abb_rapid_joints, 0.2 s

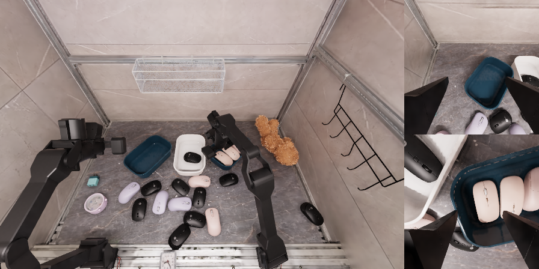R joints 21 130 119 -75 4 -12, 434 -153 95, 9 -3 -99, 53 -84 8, 68. L joints 0 71 73 -44 1 0, 356 305 283, 76 -1 -65, 0 -100 1, 86. Camera -48 -56 803, 65 -1 -76, -1 -100 0
T_ROB_R: MoveAbsJ [20.5,130.1,119.2,-74.6,3.6,-11.9], vmax, fine, tool0;
T_ROB_R: g_MoveTo 68.2;
T_ROB_L: MoveAbsJ [0.2,70.7,73.3,-43.5,0.8,0.1], vmax, fine, tool0;
T_ROB_L: g_MoveTo 86.0;

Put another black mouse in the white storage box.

T_ROB_R: MoveAbsJ [25.3,126.1,112.5,-72.8,2.3,1.3], vmax, fine, tool0;
T_ROB_R: g_MoveTo 69.4;
